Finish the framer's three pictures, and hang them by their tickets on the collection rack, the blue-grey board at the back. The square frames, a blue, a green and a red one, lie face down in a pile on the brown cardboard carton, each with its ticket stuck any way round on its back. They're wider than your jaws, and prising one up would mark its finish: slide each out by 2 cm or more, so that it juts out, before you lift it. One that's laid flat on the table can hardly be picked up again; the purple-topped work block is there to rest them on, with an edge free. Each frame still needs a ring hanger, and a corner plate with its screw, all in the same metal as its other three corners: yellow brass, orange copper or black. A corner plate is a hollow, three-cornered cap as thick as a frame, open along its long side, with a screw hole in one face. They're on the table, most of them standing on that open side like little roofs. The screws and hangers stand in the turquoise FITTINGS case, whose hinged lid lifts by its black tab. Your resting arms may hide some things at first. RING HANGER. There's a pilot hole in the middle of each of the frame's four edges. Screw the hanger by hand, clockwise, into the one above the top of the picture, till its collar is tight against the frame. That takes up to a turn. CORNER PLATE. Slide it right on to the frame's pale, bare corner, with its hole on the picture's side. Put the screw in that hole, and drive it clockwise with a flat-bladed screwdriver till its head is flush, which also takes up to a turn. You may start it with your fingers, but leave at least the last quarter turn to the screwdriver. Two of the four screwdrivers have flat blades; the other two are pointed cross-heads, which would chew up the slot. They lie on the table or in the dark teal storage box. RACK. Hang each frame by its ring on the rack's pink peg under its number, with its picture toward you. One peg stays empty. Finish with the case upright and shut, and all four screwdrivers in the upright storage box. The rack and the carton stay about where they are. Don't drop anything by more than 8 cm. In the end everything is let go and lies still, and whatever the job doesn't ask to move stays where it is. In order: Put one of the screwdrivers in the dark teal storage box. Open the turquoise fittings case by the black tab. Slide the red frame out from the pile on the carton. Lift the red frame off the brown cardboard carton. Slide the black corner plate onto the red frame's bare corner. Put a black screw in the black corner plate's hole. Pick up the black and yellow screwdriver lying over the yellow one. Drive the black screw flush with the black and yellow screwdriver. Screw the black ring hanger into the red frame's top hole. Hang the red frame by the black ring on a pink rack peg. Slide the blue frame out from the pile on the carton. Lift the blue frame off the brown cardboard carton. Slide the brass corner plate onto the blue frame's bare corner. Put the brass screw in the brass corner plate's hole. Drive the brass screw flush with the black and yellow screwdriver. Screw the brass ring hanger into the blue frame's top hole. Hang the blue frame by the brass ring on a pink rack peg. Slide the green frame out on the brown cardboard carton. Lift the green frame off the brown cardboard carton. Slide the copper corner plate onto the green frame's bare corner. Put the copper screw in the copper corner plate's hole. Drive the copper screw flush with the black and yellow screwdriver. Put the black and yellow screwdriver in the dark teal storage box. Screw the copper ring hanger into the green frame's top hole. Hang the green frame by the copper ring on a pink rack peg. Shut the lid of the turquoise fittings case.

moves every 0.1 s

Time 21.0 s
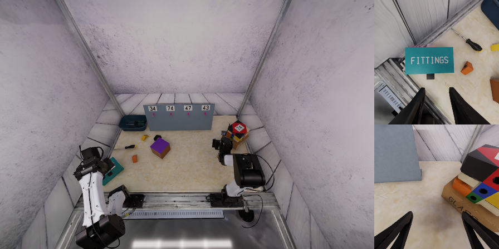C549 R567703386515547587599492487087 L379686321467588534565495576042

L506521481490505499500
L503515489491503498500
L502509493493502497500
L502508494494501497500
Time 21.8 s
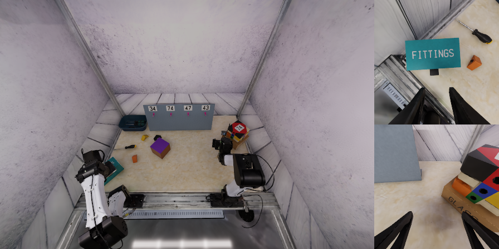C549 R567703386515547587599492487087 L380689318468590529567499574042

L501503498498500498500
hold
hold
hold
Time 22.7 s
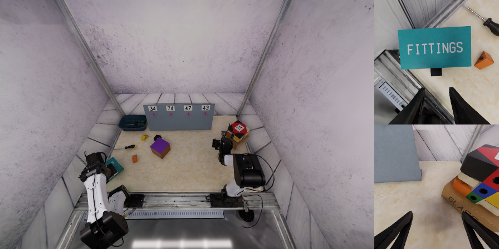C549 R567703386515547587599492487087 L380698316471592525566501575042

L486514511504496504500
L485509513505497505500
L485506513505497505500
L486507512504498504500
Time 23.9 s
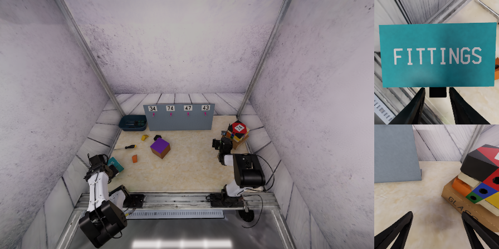C549 R567703386515547587599492487087 L376708319469592524564501577042

L496499503
L496498503
L496499503
L497499502
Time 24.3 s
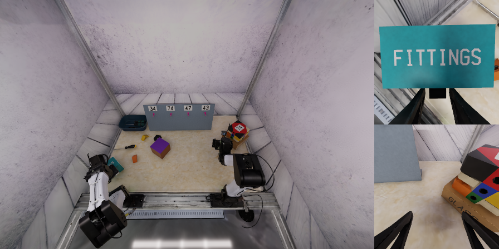C549 R567703386515547587599492487087 L376708319469592525564501577042

L497499502
L498499501
hold
hold
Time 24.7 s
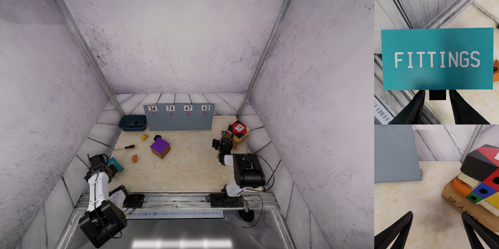C549 R567703386515547587599492487087 L375707320468591525563501577042

hold
L500500500500500499495
L500500500500500499495
L500500500500500499495
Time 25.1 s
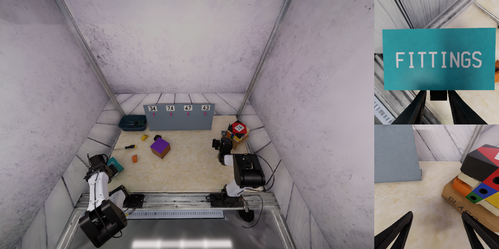C549 R567703386515547587599492487087 L375708320468591525563501578038

L501499501500500500495
L501499501500500500495
L501499501500500500495
L500499500500500500495
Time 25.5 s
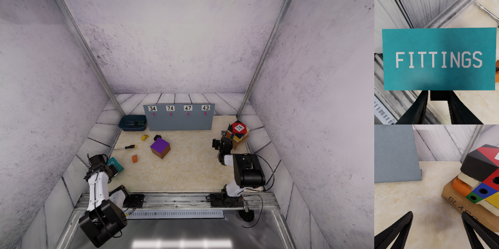C549 R567703386515547587599492487087 L375708320468591525563501578031

L500499500500500500495
L500499500500500500495
L500500499500500500495
L499499499499500500495
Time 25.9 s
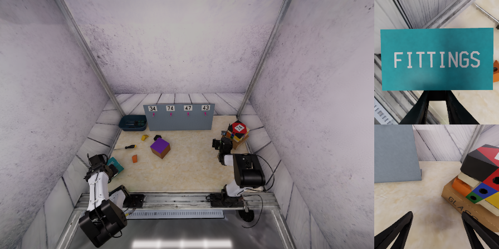C549 R567703386515547587599492487087 L375708320468591526563500577026

L499500498499500500495
L500500499499500500495
L500499499499500500508
hold
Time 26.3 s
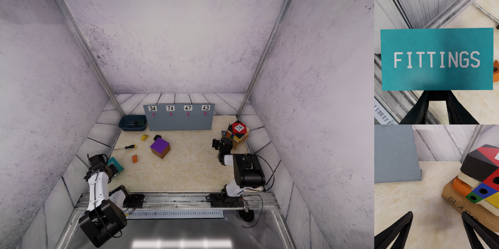C549 R567703386515547587599492487087 L375707320468591526563500577026

hold
hold
hold
L494490504502500503500
L488481509504500505500
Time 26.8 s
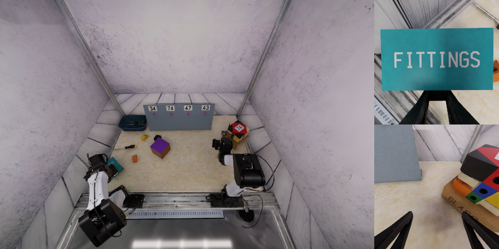C549 R567703386515547587599492487087 L375707320469592525563501577026

L480473515506500508500
L473467522508500511500
L467466528510500513500
L462466532512501514500
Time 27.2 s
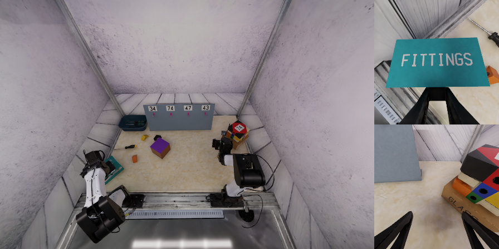C549 R567703386515547587599492487087 L371701323466590526564502577026

L457468537514501516500
L452468542517500518500
L451473543517500518500
L452478542517500517500
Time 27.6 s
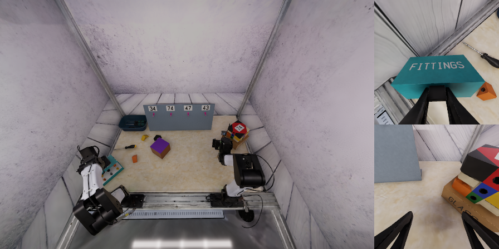C549 R567703386515547587599492487087 L360695332456583534564503576026

L455486539515499515500
L459491536514500513500
L468500528510500510500
L477506521507500506500
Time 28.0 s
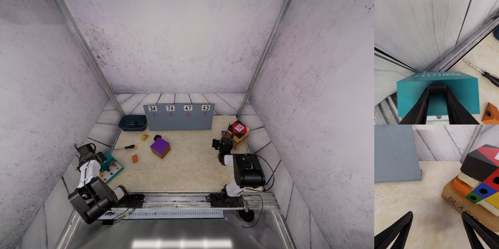C549 R567703386515547587599492487087 L350695340449576539563502578026

L486505514505501504500
L492503509504501503500
L495502507504501503500
L496502506503501503500
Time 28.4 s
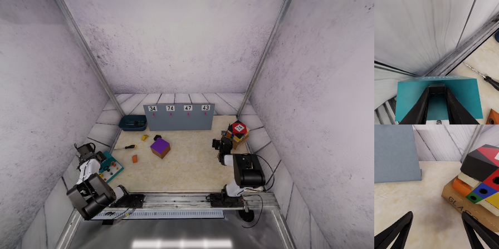C549 R567703386515547587599492487087 L348696341448575540562502578026

L497502505503501503500
L497501505503501502500
L498501505503501502500
L498501504
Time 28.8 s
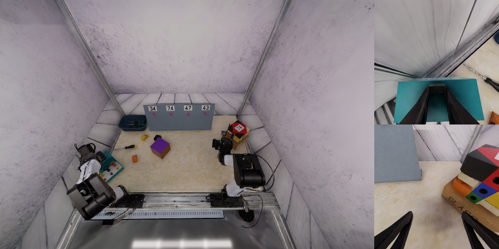C549 R567703386515547587599492487087 L348696342446574541562502578026

L499500503
L500500503
L501499502
L501499502
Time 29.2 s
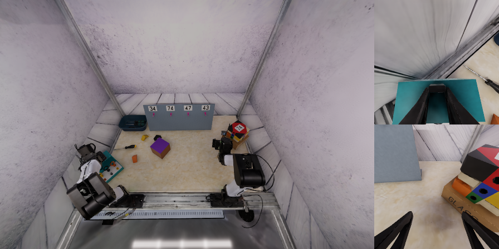C549 R567703386515547587599492487087 L347696342446573542562501578026

hold
hold
L501499501500501500516
L501499500500501500516
L501499500500501500511
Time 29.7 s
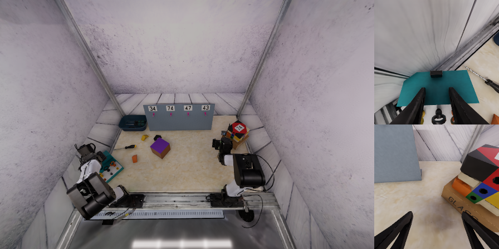C549 R567703386515547587599492487087 L347696343446573542563502578041

hold
hold
hold
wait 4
R502505502493502502460
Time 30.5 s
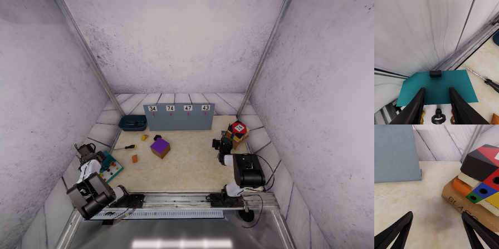C549 R567704386515547587599492487078 L347696343446573543563502577042

R503510505487505505460
R503507506479508508460
R502506504474510511460
R501503495469513513461
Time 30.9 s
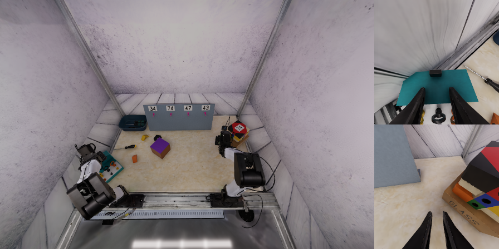C549 R568700392516559579598498482009 L347696342446573542563502577042

R499503484466514514482
R498493483468515515500
R498482484471516515500
R501473494477518514500
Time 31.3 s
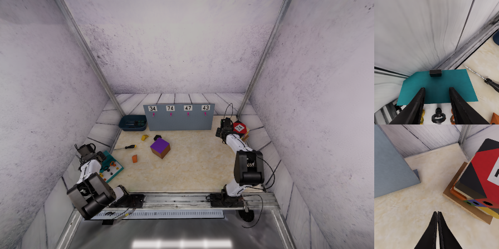C549 R568689395516575564595507468000 L347696342446573542563502577042

R503468502482520513500
R510475511485522510500
R517482516486523507500
R527493520487525502500
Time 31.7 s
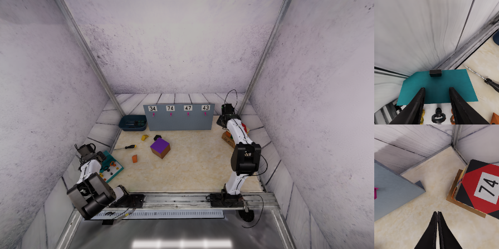C549 R570675406518581556586514451000 L347696342446573542563502577042

R534500522488526498500
R544508519489527493500
R550512517488527489500
R548514510489524487500
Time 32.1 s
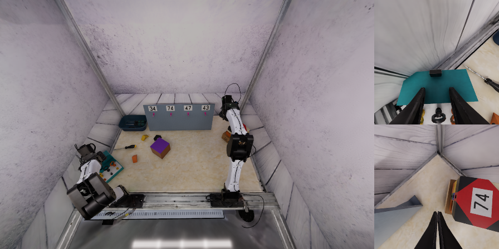C549 R581674418533582546573509432000 L347696342446573542563502577042

R544513505490521487500
R534512498491516489500
R527509498493512491500
R519507494494508493500
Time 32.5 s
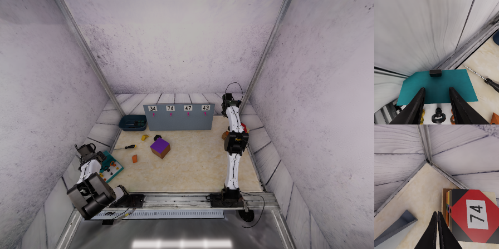C549 R589676423546580538564501423000 L347696342446573542563502577042

R513507492494506495500
R510508490494504496500
R508507493495504497500
R508508493496503497500
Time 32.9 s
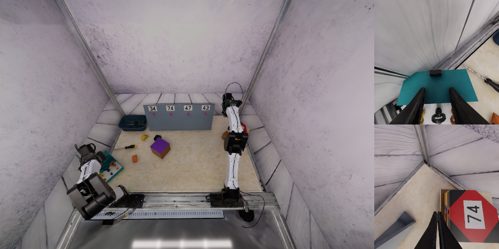C549 R590675422548580536562499422000 L347696342446573542563502577042

R507508493496503497500
R506508494496503498500
R505504496498502499500
R503503498
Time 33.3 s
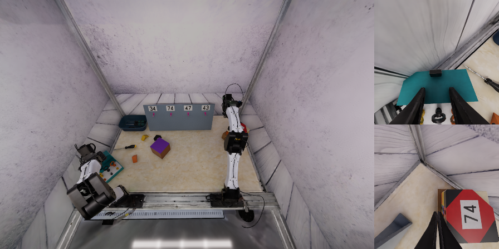C549 R592677420550580533560495420000 L347696342446573542563502577042

hold
hold
hold
hold
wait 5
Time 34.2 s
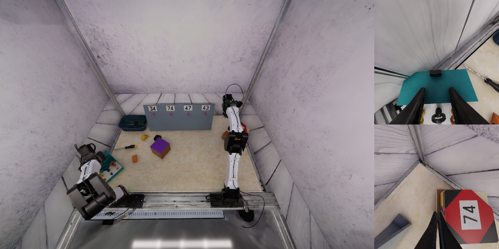C549 R592677420550580532560495420000 L347696342446573542563502577042

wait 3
R499505502
R498511503502500500500
R498516503
R499510503505500500500
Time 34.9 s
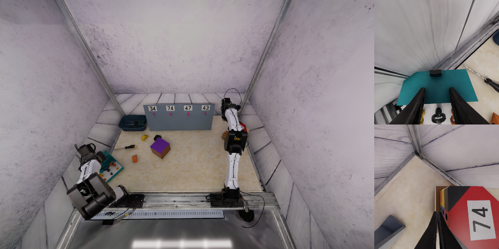C549 R592689419550582527560490420000 L347696342446573542563502577042

R500493505509500499500
R500479507511500499500
R500473507511500499500
R500473504509500499500
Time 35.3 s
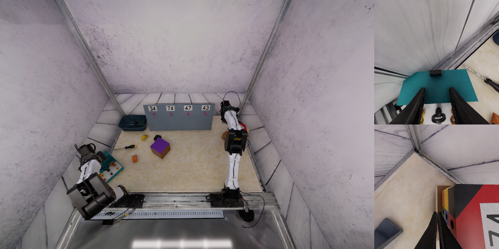C549 R592693420550582529560491420000 L347696342446573542563502577042

R500479500507500500500
R500483498505500500500
R500484498505500500500
R499483499505500500500
